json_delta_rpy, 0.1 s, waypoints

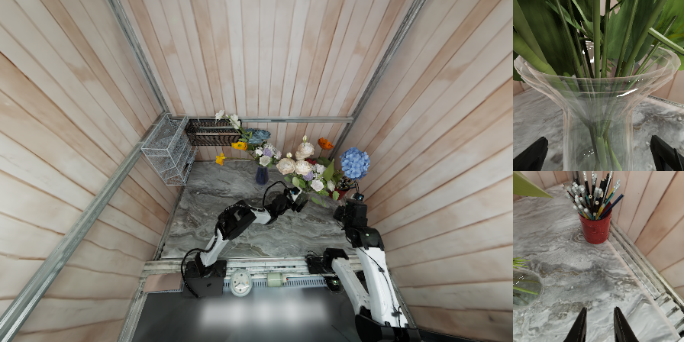R 198 -383 213, 65 -41 -64, -54 -84 -1, 23. L 332 -208 143, 53 -84 -9, -85 -53 0, 93. Camera -110 63 897, 64 -2 -77, -3 -100 1

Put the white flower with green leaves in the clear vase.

{"right": {"position": {"x": -0.2, "y": -0.3, "z": 0.1}, "rotation": {"roll": -0.1, "pitch": 0.7, "yaw": -0.4}, "grip": 0.26}, "left": {"position": {"x": -26.1, "y": 41.1, "z": 22.1}, "rotation": {"roll": -3.6, "pitch": -2.0, "yaw": 0.1}, "grip": 1.00}}
